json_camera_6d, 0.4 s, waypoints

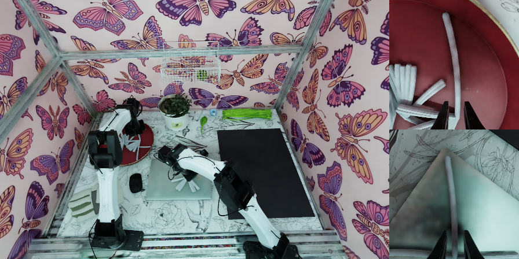R -7 204 918, 31 35 88, 61 64 -47, 20. L -319 27 1068, -6 46 89, 94 -28 21, 19. Camera 881, -2 -62 -78
{"right": {"position": [-0.007, 0.204, 0.918], "rotation": [0.731, -0.682, 0.012, 0.606, 0.641, -0.471], "gripper": 0.020}, "left": {"position": [-0.319, 0.027, 1.068], "rotation": [-0.348, -0.842, 0.413, 0.936, -0.284, 0.210], "gripper": 0.019}}

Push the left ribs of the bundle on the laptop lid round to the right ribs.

{"right": {"position": [-0.003, 0.185, 0.886], "rotation": [0.707, -0.707, 0.029, 0.627, 0.606, -0.489], "gripper": 0.015}, "left": {"position": [-0.312, 0.009, 1.034], "rotation": [-0.318, -0.842, 0.436, 0.948, -0.271, 0.168], "gripper": 0.015}}
